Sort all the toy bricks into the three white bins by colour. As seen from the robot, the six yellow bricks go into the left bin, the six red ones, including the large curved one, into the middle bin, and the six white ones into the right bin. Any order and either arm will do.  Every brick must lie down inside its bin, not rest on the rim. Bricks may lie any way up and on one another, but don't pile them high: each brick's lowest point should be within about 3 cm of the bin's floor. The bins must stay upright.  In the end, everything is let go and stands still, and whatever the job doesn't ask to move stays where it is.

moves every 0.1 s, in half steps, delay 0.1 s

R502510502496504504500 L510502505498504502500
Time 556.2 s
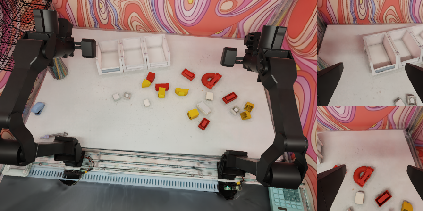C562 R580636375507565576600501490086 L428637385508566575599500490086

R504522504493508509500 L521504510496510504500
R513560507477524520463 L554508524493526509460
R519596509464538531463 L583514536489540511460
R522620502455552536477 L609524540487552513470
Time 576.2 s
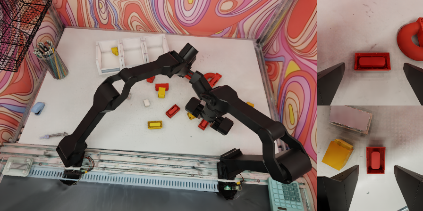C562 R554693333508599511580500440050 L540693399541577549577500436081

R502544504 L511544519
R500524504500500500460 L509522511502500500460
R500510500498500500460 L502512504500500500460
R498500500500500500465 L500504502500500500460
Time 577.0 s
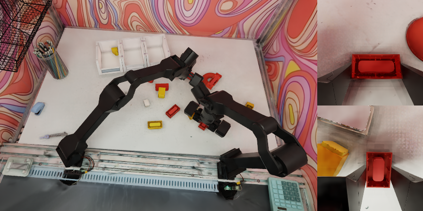C562 R554701333508599511581500441027 L542700402541577549577500436059

hold
hold
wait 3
L496482502502500498490
L494464502
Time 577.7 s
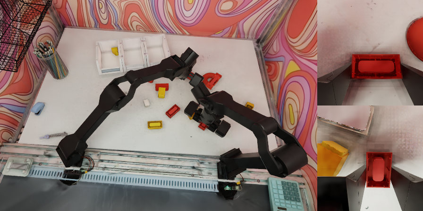C562 R554701333508599511581500441027 L542700402540577549577500437059

R496480498 L468422523510504503490
R492462499498502500490 L441388545519510511490
R452440500498514502490 L405386565524514520490
R415430496500526502490 L383400577524516530490
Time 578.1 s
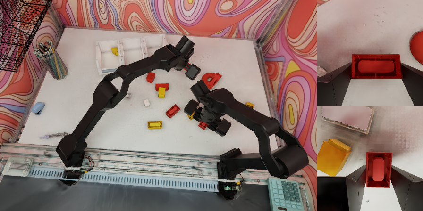C562 R553696333509599510580499440027 L534684408539575553574509433059

R389484488502534504490 L373444574519518537490
R386544477500536502490 L371474568513520539490
R422558480500524500490 L368492562509520541490
R461540489502512500490 L368492554507520542490
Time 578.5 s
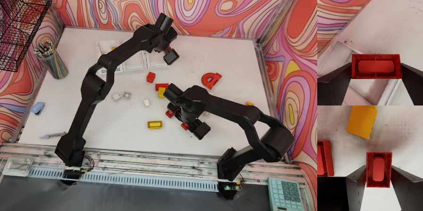C562 R533696330511599508565499424027 L509674423528577557559533427059

R490520497502502500517 L367486546507520540490
R498508498500500500517 L365488540505520540490
R498500500500500500516 L374502530501520538490
L383514523497520534490
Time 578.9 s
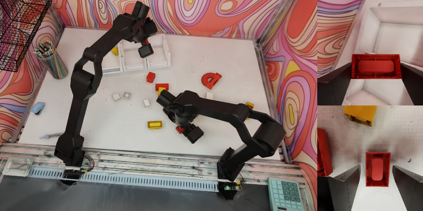C562 R530700329511599508563499422044 L482673432515581557536549421059

L429520513496514520490
L468520504495508510490
L494514500
hold
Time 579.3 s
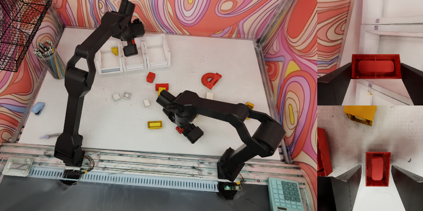C562 R530700329512599508563499423042 L469676435509584553523550417059

hold
hold
L500496500
hold
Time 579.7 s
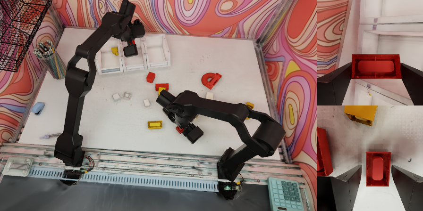C562 R530700329512599508563499423042 L469677435509585553523550416059

hold
hold
hold
L500534500494500502490
L500570500486500505490
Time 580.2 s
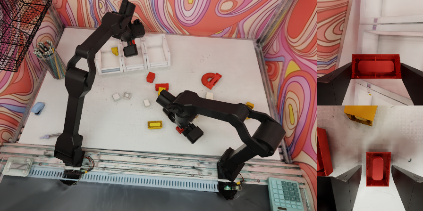C562 R530700329512599508563499422042 L469677435509585552523550416059

L498584502482500505490
L500582502484500505490
L500552502490500503490
L502536500494500502490
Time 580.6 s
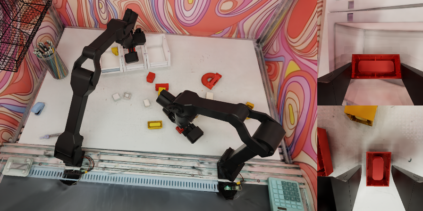C562 R530700329512599508563499422042 L469692434506590543521541411059

L502514500498500500514
L498508500498500502512
L500504500498500500512
hold
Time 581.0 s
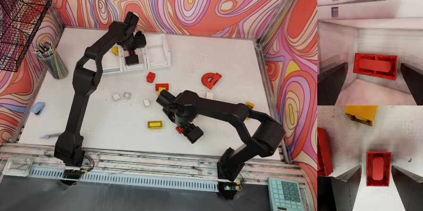C562 R530700329512599508563499422042 L469696434505591541521539410072

hold
hold
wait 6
R502484504 L498480500504500500500
R504466506 L500462498508500497500
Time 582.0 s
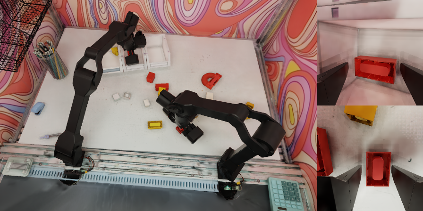C562 R530700329511599508563499422042 L469695434505591541521539410071

R530450530496510502507 L508424493514498493478
R558446552492518503507 L515396489517498491478
R587466566488524505500 L553408458509494483491
R603488568488524507500 L587438431498490478508
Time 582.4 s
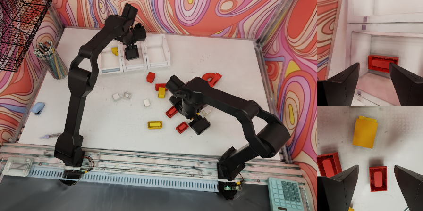C562 R538691336511599504556497417050 L471680433509586549524546415046

R617502561489526509500 L607490406484486479500
R624500553491528511500 L608518395477486482500
R631500538493528513500 L602534388473486484500
R636500526495528514500 L594534385473484486500
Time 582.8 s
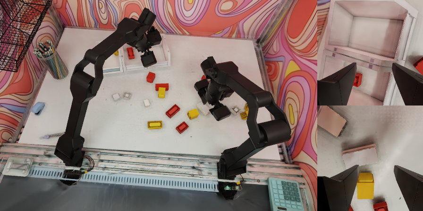C562 R561690348504600495539494408050 L492677414516589542537534414049

R639500508499526514500 L585532377473482490500
R642500497501528514500 L579530376473482492500
R637500482503526514500 L567530373474482496500
R630500470505526512500 L560528369476482496500
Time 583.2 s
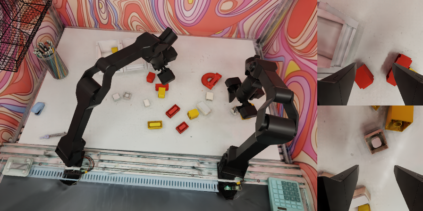C562 R589690350492600495521497402050 L508683390518595527550515415049

R586500473505516508500 L546526368476480500500
R549500484502508504500 L542526366476480502500
R514500495 L531522373478478504500
R504500500 L521522376480480506500
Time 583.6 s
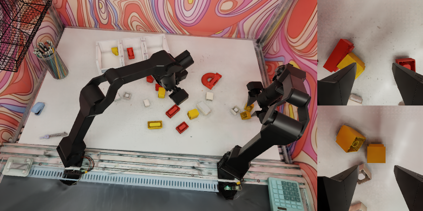C562 R605690345487599498511500401050 L518688363514598515562503421049

L510514415488486505500
L504508452494492504500
L499502484
L500500494
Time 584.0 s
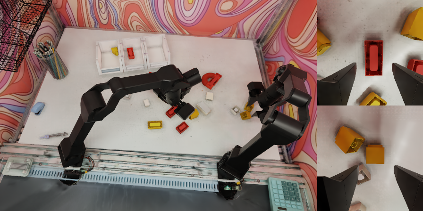C562 R605690345486599498511499401050 L520691348510599509568500427049

hold
hold
hold
hold
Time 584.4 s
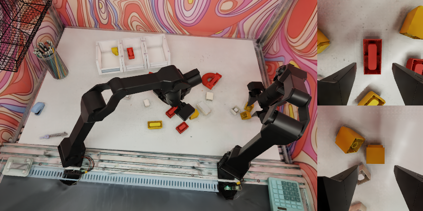C562 R605690345486599498511499401050 L520691348510599509568500427049

hold
R496524500 L500526504
R488548501500502500500 L502552504
R490554499 L500556504
R494542498 L502544502
R498524500502500500460 L502524502500500500460
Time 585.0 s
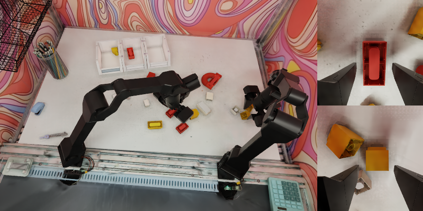C562 R603698345486599498510499401050 L520699349509599509569500427049

R498510500500500500460 L500512502500500500460
R500502500500500500465 L500502500500500500465
R500500500500500500473 L500500500500500500473
R500500500500500500473 L500500500498500500473
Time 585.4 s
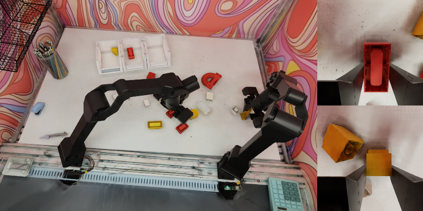C562 R603700345486599498510500401027 L520701349510599509569500427027

R500502500500500500473 L500500498500500500473
hold
hold
hold
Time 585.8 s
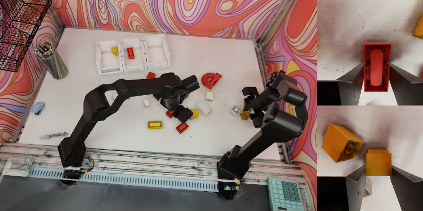C562 R603700345486599498510500401027 L520701349510599509569500427027

hold
R500480500 L500484502
R498462498 L500466506
R485432511500496500490 L493430537502506496490
R472414522500494500490 L487402565503512492490
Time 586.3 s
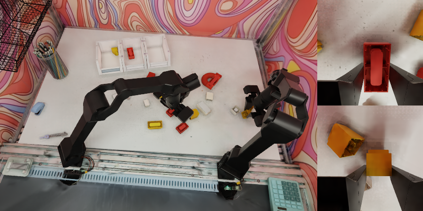C562 R603695346486599498511500401027 L520697350509599509569500427027

R433442547502486500490 L476420600507518487490
R404482561502480500490 L469454615509522487490
R378506563502476500490 L457478622511522489490
R372506556502478500490 L449478624515520489490
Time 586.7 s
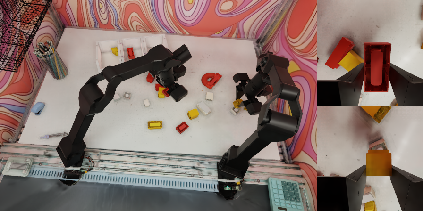C562 R588687354487599496522499402027 L515684370518598511559498419027

R365506542502478500490 L441478621517522491490
R358508531500476500490 L435476619519522493490
R351510515500476502490 L425476616522522494490
R348508504502476502490 L416476615524520494490
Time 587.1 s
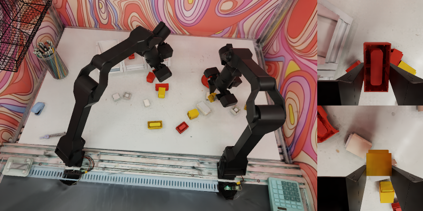C562 R561689362488599494537499407027 L503680394527595518546504411027

R346508486502476502490 L408476609526520496490
R345510472500476502490 L400474606528520500490
R359526461500478502490 L403486592524518502490
R370544454500480502490 L410496579520516504490
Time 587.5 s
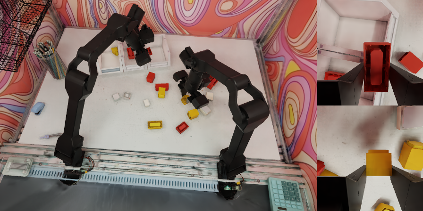C562 R530692358489599493552500415027 L484676416532590529533518408027

R421544468498488500490 L445508546510510503490
R461532483 L474516522504506504490
R492516499500500500517 L494510506
R496508498500500500517 L498506502
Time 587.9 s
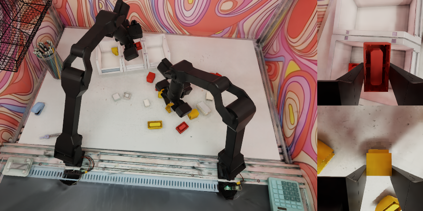C562 R516699352489599491558499419028 L475678424533589533527524407027

R500502502502500500516
hold
hold
hold
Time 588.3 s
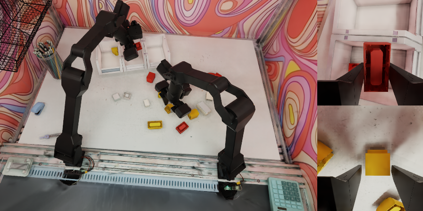C562 R516700352489599492559499419042 L474678424533589533527525407027

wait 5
L500532500
L500564500
L500580502
L502574500
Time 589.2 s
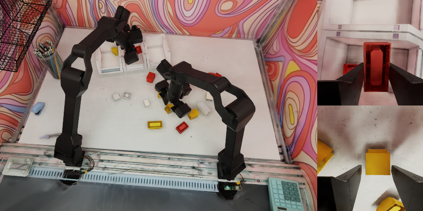C562 R516700352489599492559500419042 L474686424533589533527525407027

L500550500
L500536500
L502518500500500500514
L500508500500500500513
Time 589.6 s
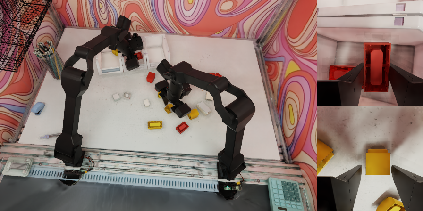C562 R516700352489599492559500419042 L474695424533588533527525407027

L502502498500500500512
hold
hold
hold
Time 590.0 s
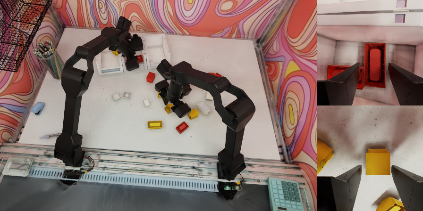C562 R516700352489599492559500419042 L474696424533588533527525407039

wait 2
R504486504 L502482496
R508472505500498502500 L504462496
R544468529508492503507 L533426463494502500506
R580474546514488503507 L563402431488506501506
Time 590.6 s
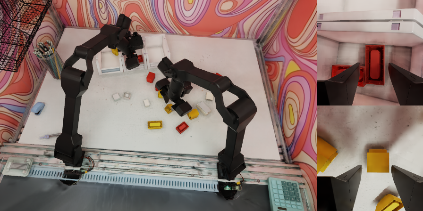C562 R518697354489599493559501419044 L475691423533589533527525407040

R613484556518486501500 L582428397484508501500
R628490554520482496500 L587466379484508503500
R638492544520480494500 L580506366483508507500
R641494533519482493500 L572516362483508507500
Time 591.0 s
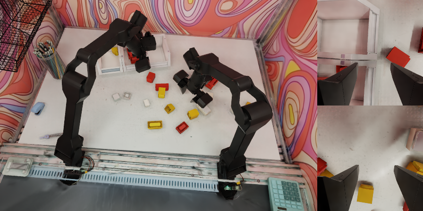C562 R540693364488599503568510427050 L491679402532592522521515403044

R642494517517482489500 L556524361485508509500
R643494509517482487500 L545524358487508509500
R642494495517482483500 L531524357487508511500
R639494485515484481500 L521524358489506511500
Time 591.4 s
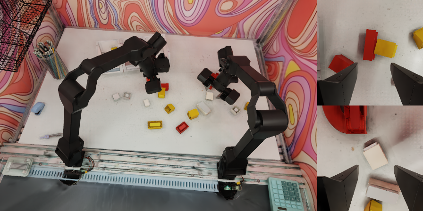C562 R569692368493599514577514438050 L502683374527596510515506401044

R636494472510484479500 L506526361491506513500
R633494462508484477500 L494528362491506513500
R623496451504484478500 L484528371491508513500
R614496447502486478500 L477526379493508513500
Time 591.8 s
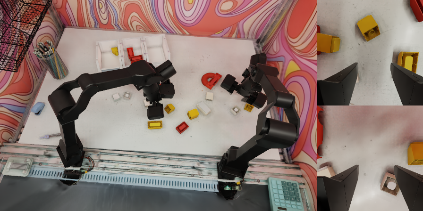C562 R596691362505597522585508448050 L502688346518598503510501400044

R575498460501490484500 L478518421497504510500
R540498477501494490500 L487512455498502506500
R511500491 L495504484
R504500498 L498502496
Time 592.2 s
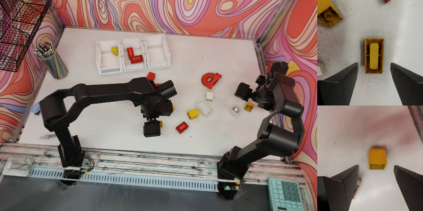C562 R609690355513596524588500453050 L499691331513599500507499400044

hold
hold
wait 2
R502524504 L504518502
R505548510 L506538502
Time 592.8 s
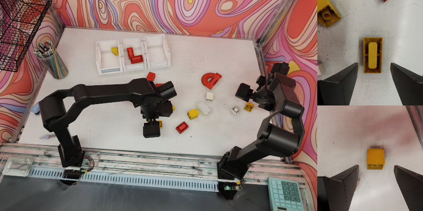C562 R610691355513596524589500454050 L499691331513599500507499400044

R505554508 L506546502
R503542508 L506544502
R502522504500500500460 L504532500
R500510502500500500460 L504524500
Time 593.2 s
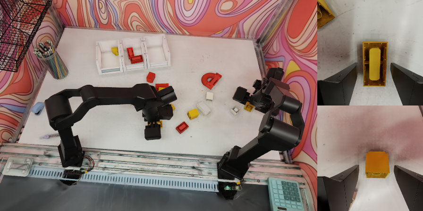C562 R610700356513596524589500454042 L500699332513599500507499400044

R500502500500500500465 L502514500500500500460
R500502500500500500473 L502506500500500500460
R500502500500500500473 L500500500500500500469
R500502498498500500473 L502500500500500500473
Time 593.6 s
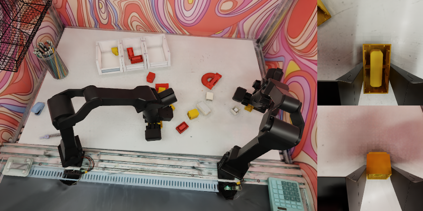C562 R611700357513596524589500454028 L500702332513599500507499400027

L500500498500500500473
L500502498500500500473
hold
hold
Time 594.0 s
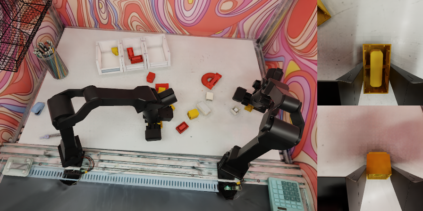C562 R611700357513596524589500454028 L500702332513599500507500400027

hold
R496484502 L500482502
R492466503 L500464506
R464446523500500502490 L503426542504498498490
R433440539498502504490 L503396572508498495490
R397460548498502506490 L498416606514498495490
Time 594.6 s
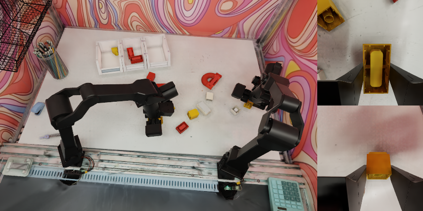C562 R605694359511597522589500454028 L501692336513599501508500400027

R383482547496502506490 L489454623514496497490
R370496538496500504490 L478478632514496499490
R368494532496500502490 L472478633516496499490
R365494516 L460480631516496501490
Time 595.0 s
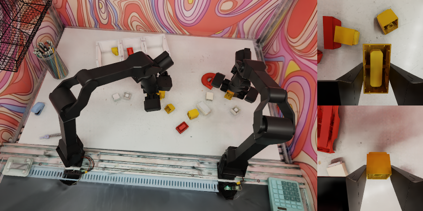C562 R581690367509598519589501454028 L498683361515598511510509401027

R364492510498502502490 L452480630516496501490
R363494496 L439482627514496503490
R363494488 L431482626514496505490
R364494472502500498490 L417482623514494505490
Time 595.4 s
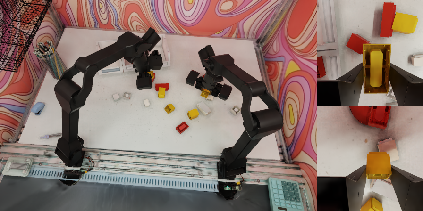C562 R554690368509598517589500453028 L488680386513597521513519403027

R365492464 L409482617515494507490
R368494450502500498490 L396484610515494509490
R369494442504500498490 L392484605515494509490
R376498429506500498490 L379486597513494511490
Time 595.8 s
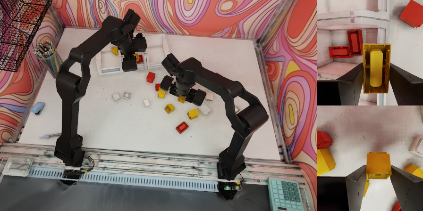C562 R527689359511598517589498454028 L469678409508595530515529405027

R380502421508500499490 L371486592513494513490
R398530420508500499490 L375498576509494511490
R414554424508500501490 L382510563505494512490
R450550454 L427520538501496508490
